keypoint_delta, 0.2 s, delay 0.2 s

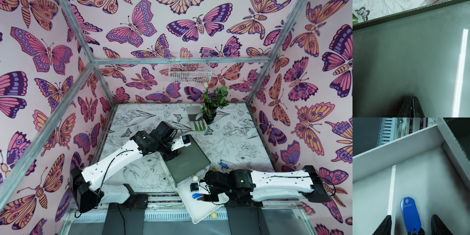R 106 790 166, -60 80 -5, -8 0 100, 48. L 6 679 331, 58 80 14, 22 1 -97, 0. Camera 902, -1 77 64, 100 1 0

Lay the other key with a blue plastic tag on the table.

R500503501495497499498497509 L498503499495503498494504498
